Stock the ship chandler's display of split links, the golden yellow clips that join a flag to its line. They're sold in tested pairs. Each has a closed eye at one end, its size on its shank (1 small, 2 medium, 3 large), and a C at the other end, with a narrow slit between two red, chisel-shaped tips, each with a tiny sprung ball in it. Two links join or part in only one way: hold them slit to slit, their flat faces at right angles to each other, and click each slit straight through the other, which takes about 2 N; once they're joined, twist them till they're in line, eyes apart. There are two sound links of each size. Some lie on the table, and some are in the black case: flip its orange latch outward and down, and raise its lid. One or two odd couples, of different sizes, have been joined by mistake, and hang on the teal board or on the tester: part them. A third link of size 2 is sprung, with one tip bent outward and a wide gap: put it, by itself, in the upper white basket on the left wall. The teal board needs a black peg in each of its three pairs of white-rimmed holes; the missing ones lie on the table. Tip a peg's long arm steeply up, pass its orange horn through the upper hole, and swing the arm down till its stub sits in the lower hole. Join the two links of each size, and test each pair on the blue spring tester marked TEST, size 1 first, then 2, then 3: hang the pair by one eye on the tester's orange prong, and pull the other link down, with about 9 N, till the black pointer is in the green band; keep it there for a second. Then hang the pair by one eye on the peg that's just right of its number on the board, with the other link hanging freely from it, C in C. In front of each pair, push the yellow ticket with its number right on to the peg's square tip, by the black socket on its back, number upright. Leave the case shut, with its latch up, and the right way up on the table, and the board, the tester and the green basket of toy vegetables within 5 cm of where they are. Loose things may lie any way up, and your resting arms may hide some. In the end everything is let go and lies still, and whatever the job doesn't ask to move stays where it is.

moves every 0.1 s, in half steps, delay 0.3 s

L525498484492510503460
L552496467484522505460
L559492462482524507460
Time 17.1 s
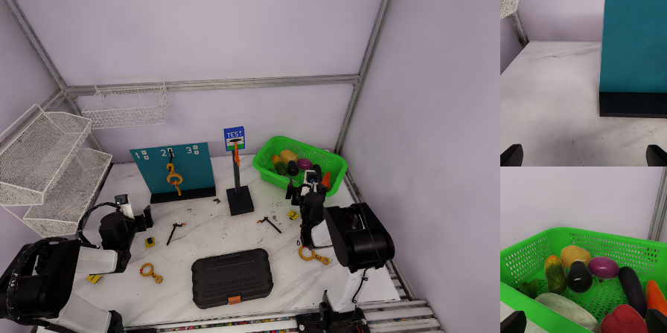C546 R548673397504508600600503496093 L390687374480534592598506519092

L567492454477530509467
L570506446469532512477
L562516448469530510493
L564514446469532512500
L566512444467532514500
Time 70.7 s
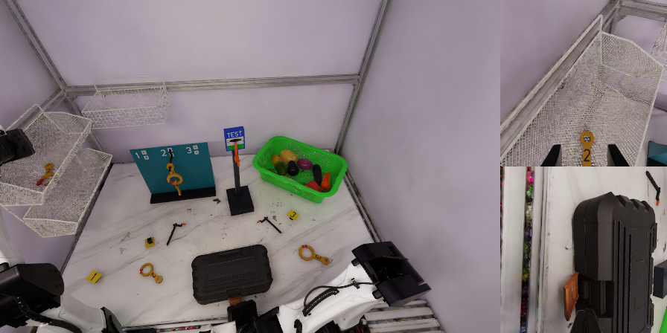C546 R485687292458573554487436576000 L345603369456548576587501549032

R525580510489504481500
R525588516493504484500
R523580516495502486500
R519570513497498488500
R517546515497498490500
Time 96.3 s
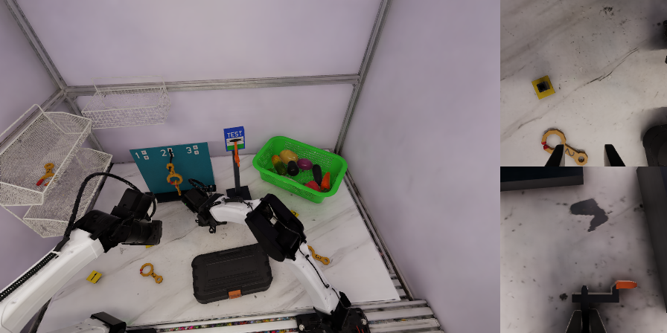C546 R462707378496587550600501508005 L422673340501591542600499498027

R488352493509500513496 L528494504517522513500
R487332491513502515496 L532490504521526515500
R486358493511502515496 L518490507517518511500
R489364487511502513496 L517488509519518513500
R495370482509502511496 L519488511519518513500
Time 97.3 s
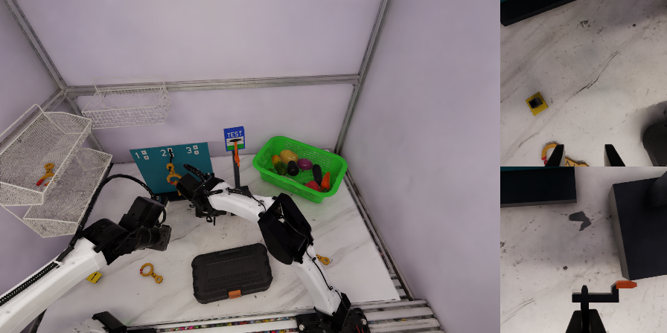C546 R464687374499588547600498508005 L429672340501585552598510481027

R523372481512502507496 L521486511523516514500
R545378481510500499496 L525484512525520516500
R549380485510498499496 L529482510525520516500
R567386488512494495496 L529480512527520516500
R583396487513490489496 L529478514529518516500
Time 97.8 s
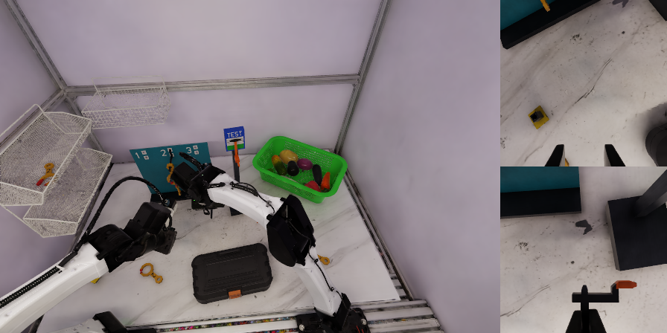C546 R464673372497588547600499508005 L433671340501580560594520471027

R599410490511488483496 L531478512529520518500
R607424491510486477496 L531478514529518518500
R607434491510484475496 L533476514531518518500
R605438489510482475496 L533478514531518518500
R575442491509486483496 L523480514525512512500
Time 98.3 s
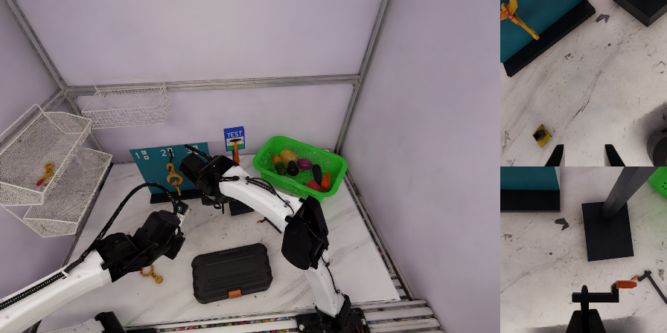C546 R476661370502588548599491513005 L439670341503573569586533461027

R544446495511492491496 L529478514527514514500
R520454497512496497496 L539476515533518518500
R512462497510498501496 L553474514538522525500
R510462497510498503496 L557474514542522527500
R510462495510500503496 L559470518544520527500
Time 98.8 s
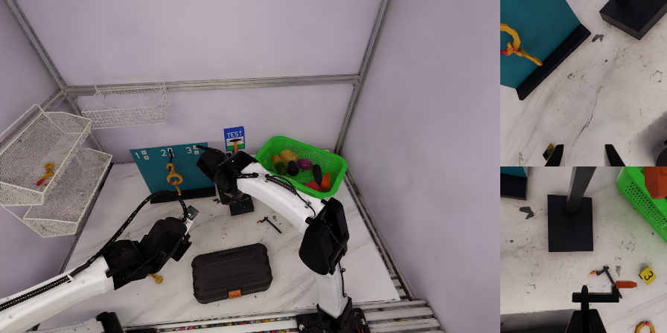C546 R490658369509587548595478521005 L444668342505563577578546457027

R508464497510500503496 L561464518546518525500
R508472497508500503496 L563460518548516525500
R504486500 L565456516549516523500
L569454515551514523500
R498506500 L571450515551512521500
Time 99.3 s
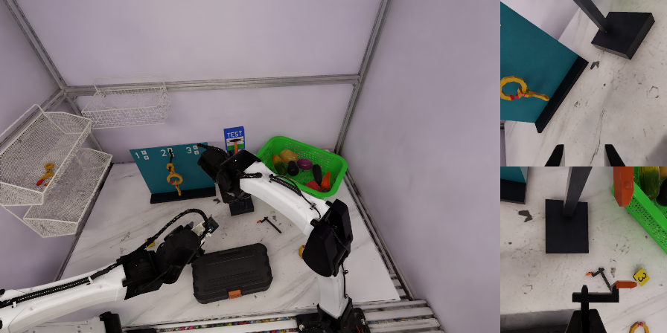C546 R491654369509585551595477521005 L455667344509547588560568457027

R498506500 L577448513551508521500
R498506500 L579444511551506519500
R498504500 L584442509551504519500
R498504502 L582436507549502515500
R498504502 L570430507542500507500
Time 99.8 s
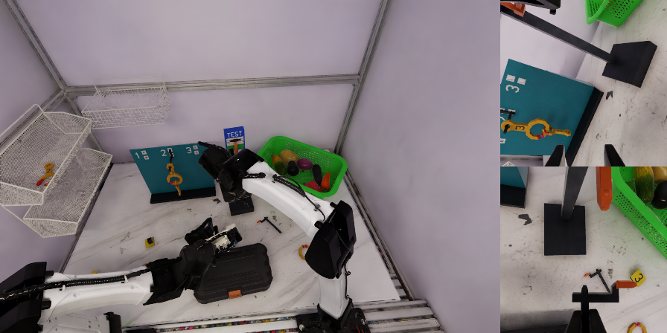C546 R492652369509585553595478521005 L468664346513526596539587471027

R496504500 L560424504536498498500
R496504500 L550428501528498494500
R498504500 L546442499524498494500
R498504500 L540456497518498495500
R498502502 L534464496514498497500
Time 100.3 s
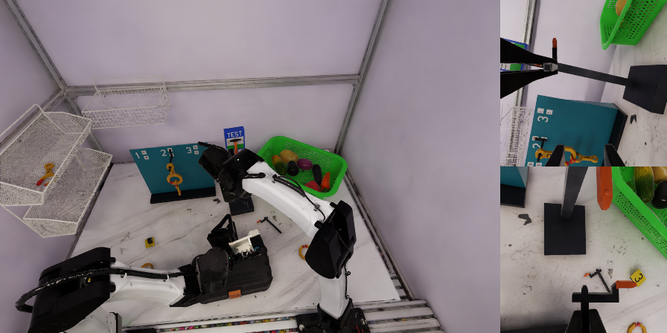C546 R492652369509585552595477521005 L481661348513507599523597490027

R496500502 L530468496512500497500
R496500502 L528470496510500495500
L530476494510502497500
L530478494510502497500
L528480494508502497500
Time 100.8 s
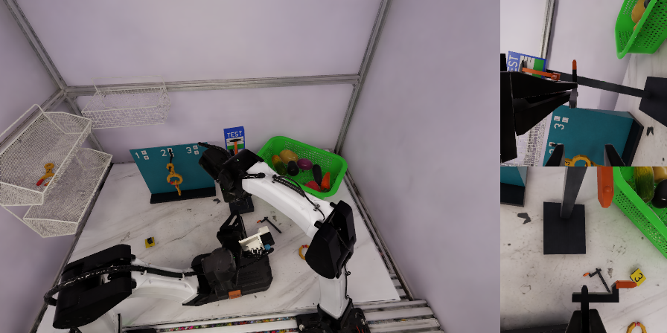C546 R492653369509585552595477521005 L487656349511499599520598499027

L522480493506502494500
L519482491505504492500
L515484491505504492500
L515486491505504492500
L515486491505504492500
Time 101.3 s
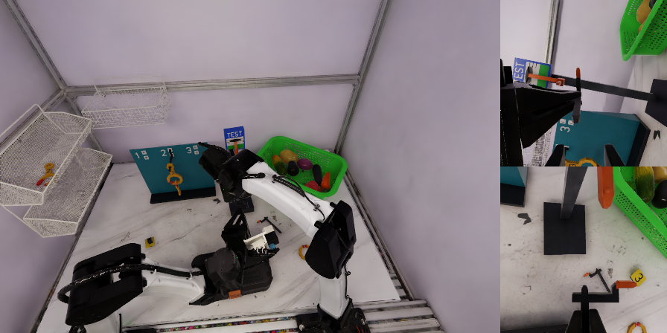C546 R492653369509585552595477521005 L489655350510496599518598503027

L517488491503504492500
L514492493503504492500
L508492497502502494500
L502498500
hold
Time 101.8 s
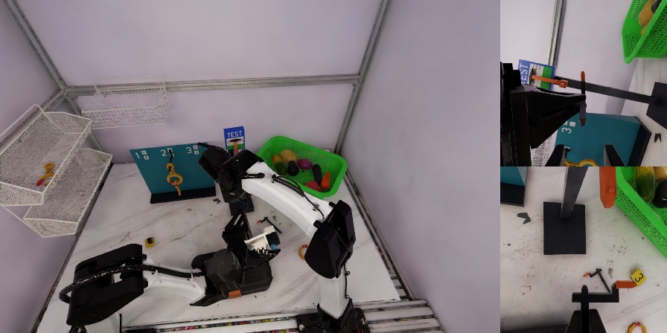C546 R492653369509585552595477521005 L491654349511494599519598504027

hold
hold
hold
hold
L503500518
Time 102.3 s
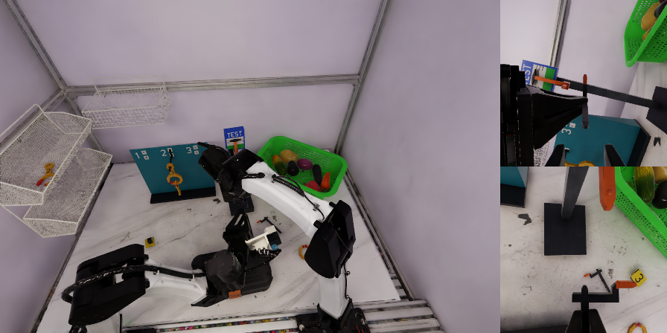C546 R492653369509585552595477521005 L491653349511493599522597504027

L502500532
L504500538
L499504540498500500500
L500506530
L504508524
L505508522
L504508524
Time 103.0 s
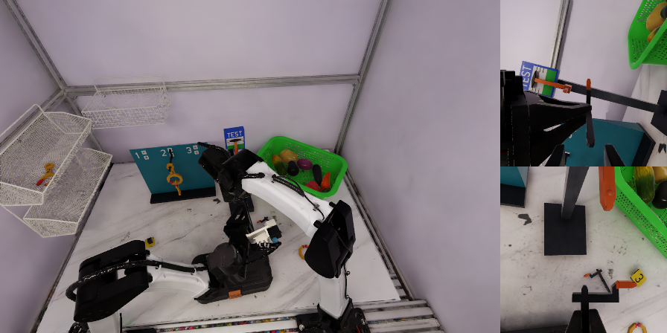C546 R492653369509585552595477521005 L491652353510492599523597505027

L502508526
L502506526
L501506520
L501506514
L499508510
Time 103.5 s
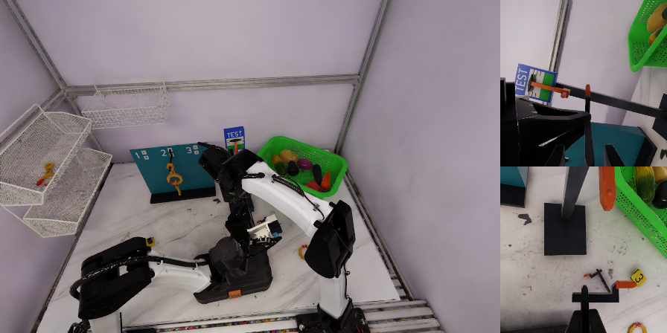C546 R492653369509585552595477521005 L492652357511492599523597505027

L499508508
L497508508
L497508508
L497506508
L500504504
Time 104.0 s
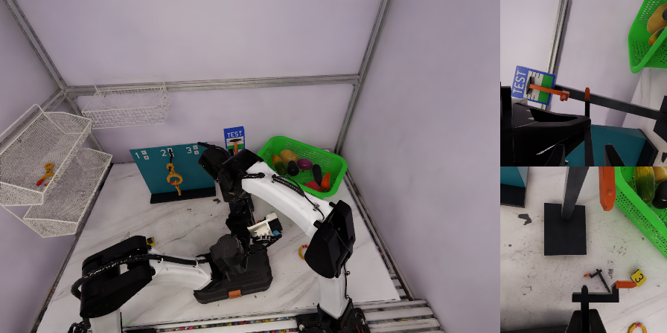C546 R492653369509585552595477521005 L493652358511492599523597505027

hold
hold
hold
L500498500500500500472
L500498500500500500472
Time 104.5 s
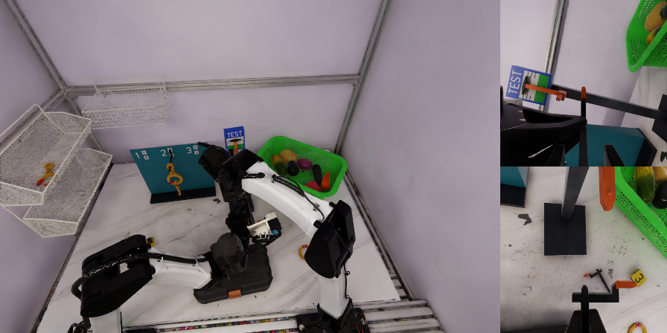C546 R492653369509585552595477521005 L492653359511494599522597504027

L500498500500500500490
L500500500500500500495
L500500500500500500495
L500500500500500500495
hold
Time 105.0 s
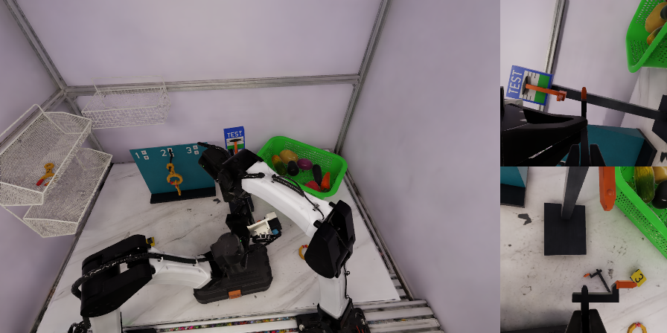C546 R492653369509585552595477521005 L492653359511493599523597504005

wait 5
R500500500500500500520
R500500500500500500520
R500500500500500500516
hold
hold
hold
R501476482
R500452464498498500500
R501438454
R529452450494498498500 L477510482495496490495
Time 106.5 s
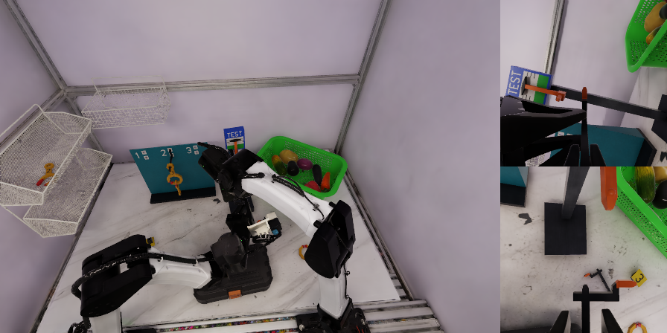C546 R491653369509585552595477521024 L492653359512494599522597504005

R559476450488500495500 L454520463489490481495
R577490449486500493500 L437528452485486479495
R585502451494502500500 L423524445484482475495
R591516460502506506500 L420516443484480469495
R586532470507508509500 L415520446484480471495
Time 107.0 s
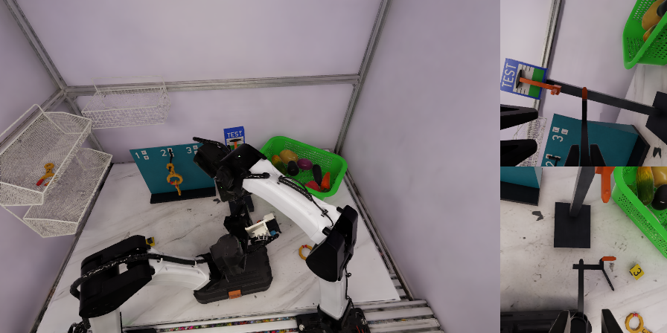C546 R491644362505585552595480525024 L490656357510496599526597501005

R551518489509506509500 L411530446482478473495
R520506503507502509500 L409536446482478475495
R503500512506502504500 L411540448481478477495
R505506508 L404530468479476477495
R510510503 L395524487477474478495
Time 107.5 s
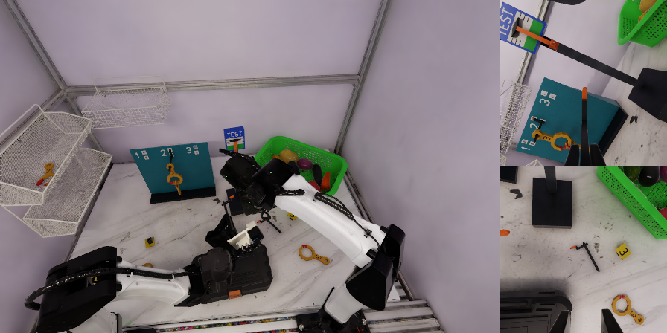C546 R505646354504585552596482522024 L477659348502505600543590494005

R512510501 L402518496479476485495
R512508501 L403508514479478489495
R510502501 L412498526477482488495
R506498500 L416486535477484486495
R504496498 L419476537477486482495
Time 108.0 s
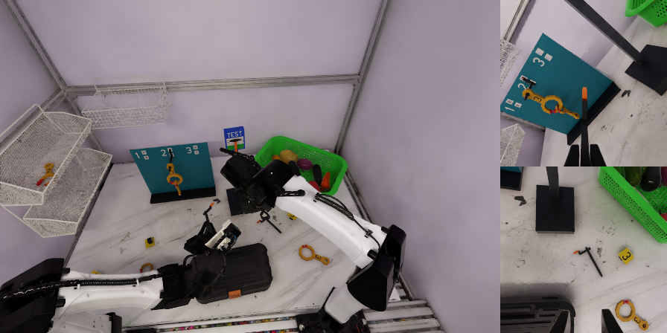C546 R505647355503585553596483521024 L463661344493518598561579490005

R504496498 L424478535477488480495
R504496498 L432484530477490482495
L434484530477490482495
L434480530475490480495
L440482524479490481495
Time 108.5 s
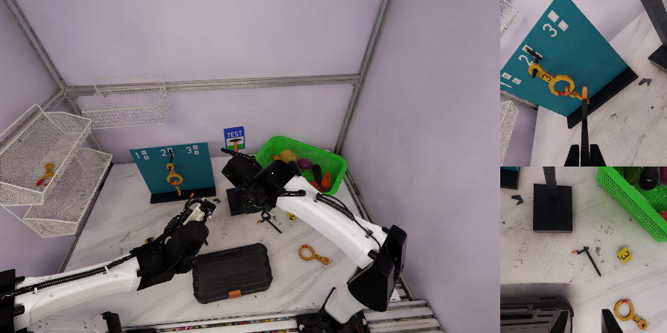C546 R506647355503585553596483521024 L448656353485531594573568489005

L438478524479490477495
L438478524480490475495
L445480520483490479495
L447478521483488477495
L446484523482488475495
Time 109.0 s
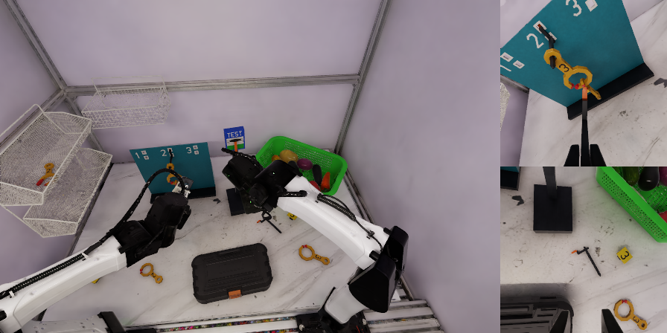C546 R506646355503585553596483521024 L435651361482545588584554489005

L453488521483488479495
L450488523484488475495
L450488525482488473495
L457492519483488477495
L453486521486486475495
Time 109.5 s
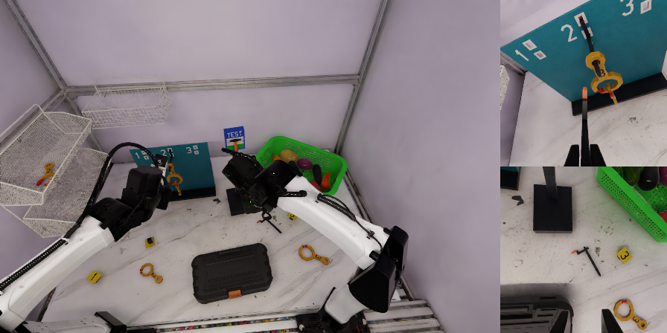C546 R506646355503584553596483521024 L424645368482554582593537496005

L453488521484486471495
L463490518487490477495
L457486521488486473495
L463490520488488473495
L467490518489490477495
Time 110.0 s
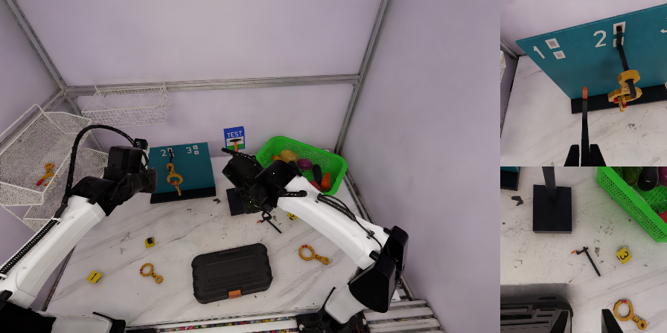C546 R506646355503584554596483521024 L413640375484563576598519505005

L471494520491492483495
L487498519493496489495
L488496525494498494495
L487498521494498496495
L487498515
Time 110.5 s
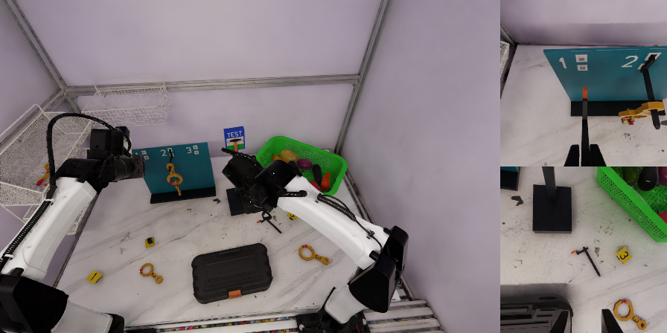C546 R506646355503584554596483521024 L406637381488568572599504512005

L491496511
L493498512
L493498512
L491498511
L489498511
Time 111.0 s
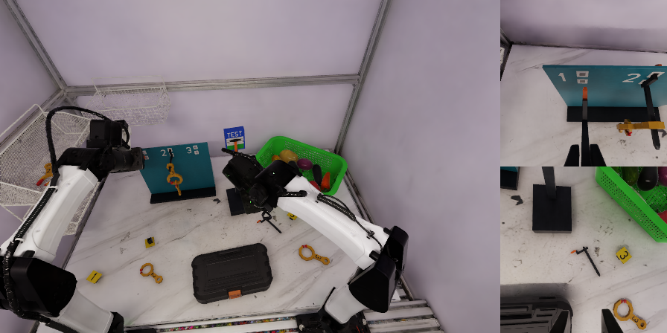C546 R506646355503584553596483521024 L405636387490570571599500513005

L492498505
L492498499
L492500495
L492498495
L492498495
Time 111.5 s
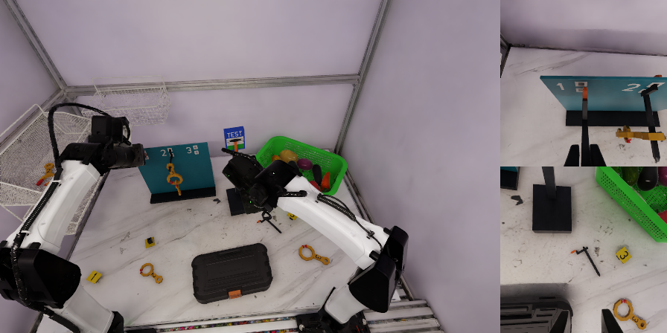C546 R506646355503584553596483521024 L405636390491570571599500513005

L492498495
L492498497
L494498498
L496498498
L496500498
hold
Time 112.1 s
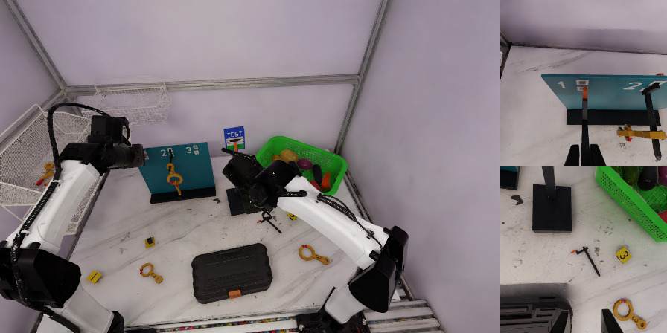C546 R506646355503584553596483521024 L405636389491571570599500513005

hold
hold
hold
L498498502
L494498504502500500495
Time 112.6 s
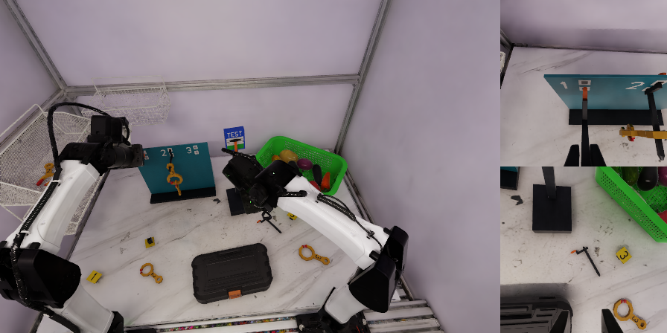C546 R506646355503584553596483521024 L404636389489571570599502513005

L494498502
L496498502
hold
hold
L502498502
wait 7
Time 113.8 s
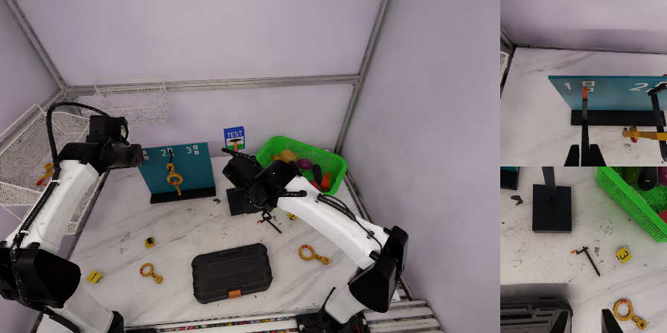C546 R506646355503584553596483521024 L403636389489570570599502514005

hold
hold
hold
L504496500
L508496501
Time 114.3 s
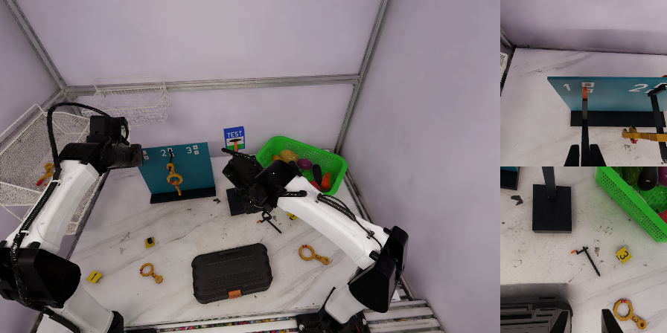C546 R506646355503584553596483521024 L403636390489570571599502514005

L508496501
L508496501
L506496500
L506496500
L504496500
L502496500
L502496500
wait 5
L500504498
hold
hold
hold
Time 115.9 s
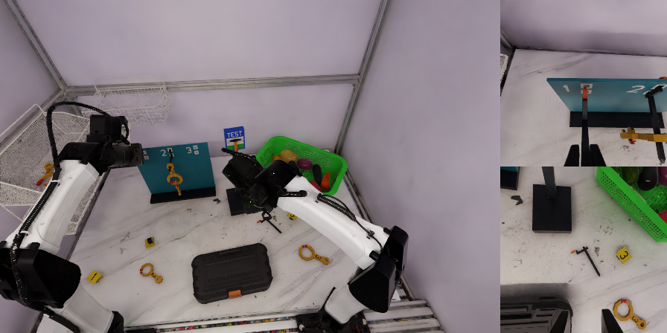C546 R506647355503584553596483521024 L404635390489570571599502514005

L502504502
L506506502
L504506506502500500495
L503506508
L499506512506500500495
L497504514506500500495
L497506516508500501495
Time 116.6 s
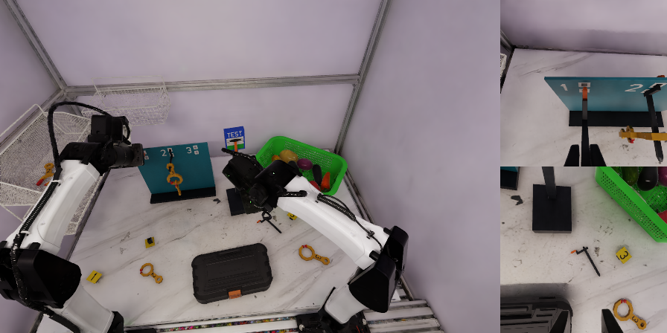C546 R506647355503584553596483521024 L404635390489570571599502514005

L497506516506500500495
L497506518508500501495
L497504518508502501495
L497506520510502501495
L497504520510502501495
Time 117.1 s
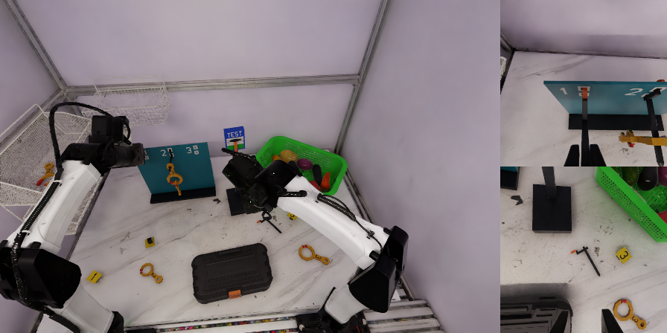C546 R506647355503584553596483521024 L404635391489568572599502514005

L499504518508502499495
L499502514506504498495
L499502510504504498495
L501504510504504498495
L501504510
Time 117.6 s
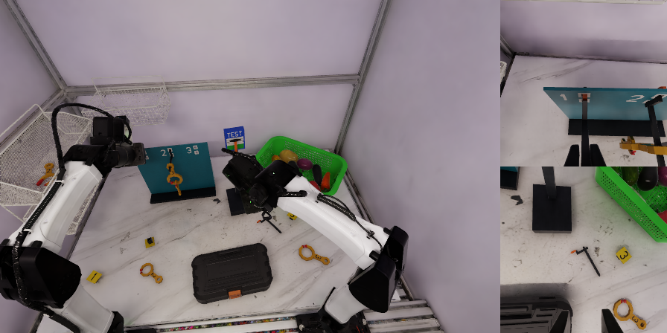C546 R506647355503584553596483521024 L404636392488566574599502515005

L501504510
L501504508
L502504504
hold
hold
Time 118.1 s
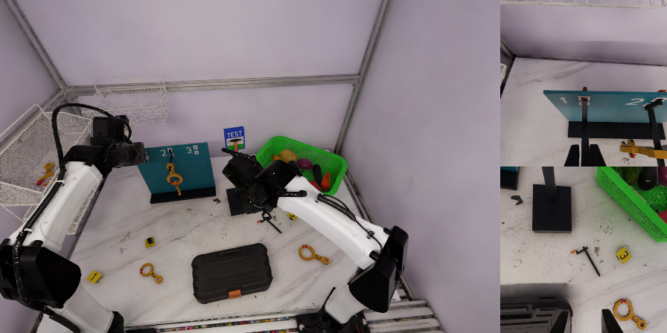C546 R506647355503584553596483521024 L404636393488565575599501515005

hold
hold
L500502496508500501495
L498506494518500501495
L503508490526500502495
L507510492530502504495
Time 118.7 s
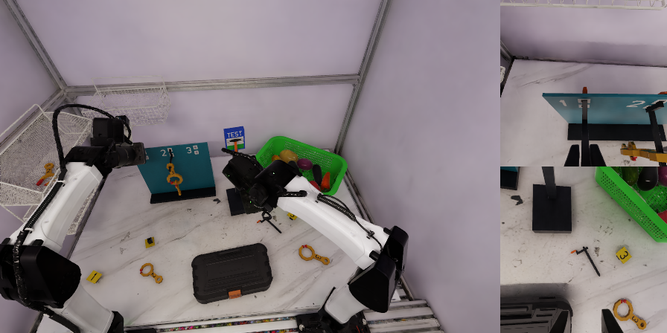C546 R506647355503584553596483521024 L404636394489564576599501514005

L505510492530500504495
L502510494530498506495
L502510496532498506495
L502512498532498506495
L502512498532498506495
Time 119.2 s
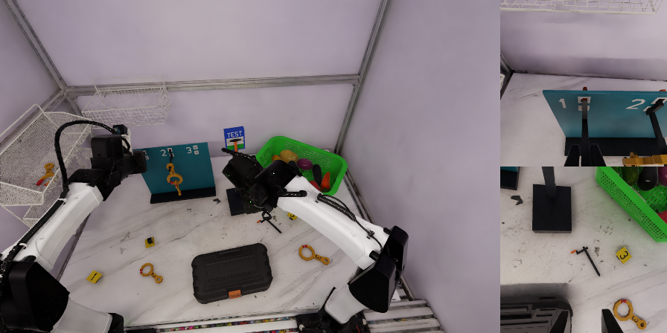C546 R506647355503584553596483521024 L404639392489550586599499513005

L502512500532496506495
L502512500534496506495
L502514500536496506495
L502514500536498506495
L502516500538498506495
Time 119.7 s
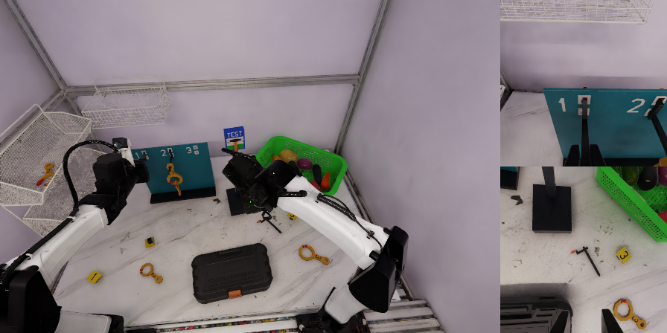C546 R506647355503584553596483521024 L404642392488530595599499513005

L502514504536496506495
L502514506534496506495
L502510506528496506495
L498510504528496504495
L496510504528496504495
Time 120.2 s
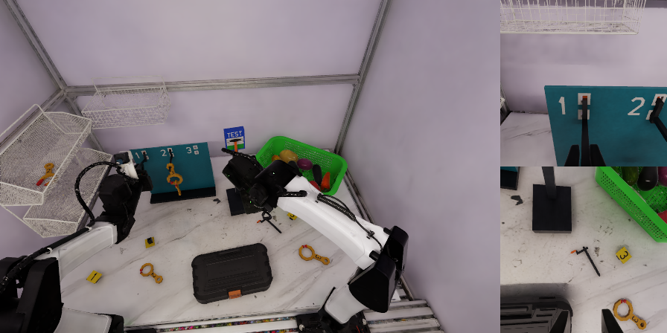C546 R506647355503584553596483521024 L404646391488507599599500512005

L494508504528496504495
L494504502520496503495
L496500500512496501495
L498496500506496500495
hold
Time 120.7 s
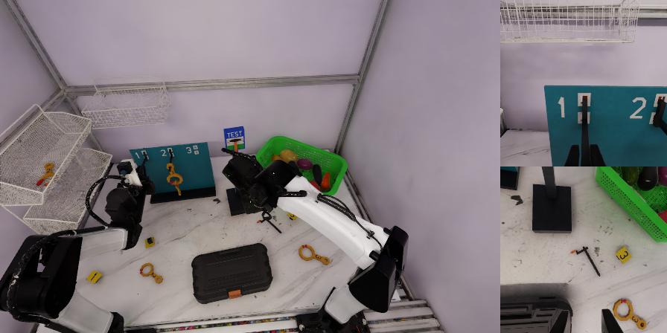C546 R506647355503584553596483521024 L404649392487492599599500513005

L496500502
L496500502
L496500502
L496500502
hold
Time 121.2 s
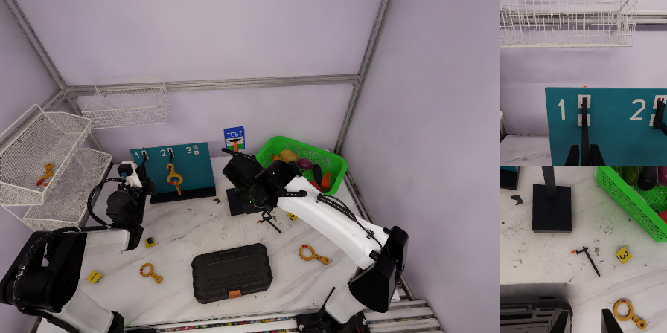C546 R506647355503584553596483521024 L404649392487487598599501513005

hold
hold
hold
hold
R505528508492492497500 L498498502500500500517
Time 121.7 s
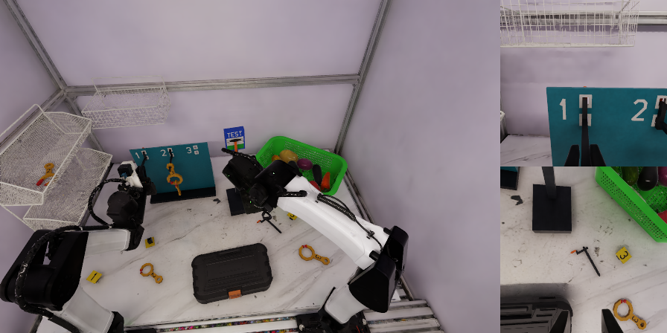C546 R506647355503584553596483521024 L403649392486487598599500514005

R513556517484486493500 L498498502500500500517
R515570521481482491500 L500498502500500500514
R505572522478476495500 L508502472
R496574524478472499500 L516506445498504502500
R496580526476470500500 L522508415
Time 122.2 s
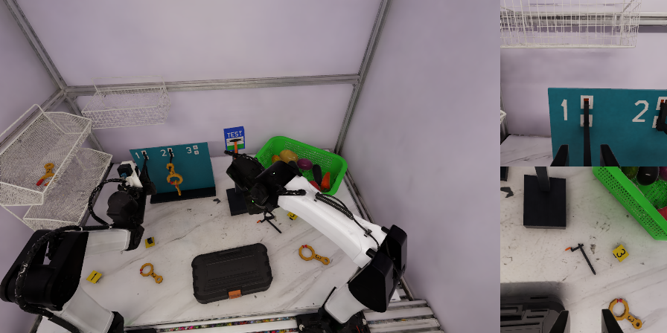C546 R510652357506587550595480523024 L403649392485486598599500515021

R489558517482476503500 L519494431
R487558519484474505500 L511486461
R489564519482472507500 L503492486
R498578524480470507500 L503504492
R500588526477468509500 L503504492
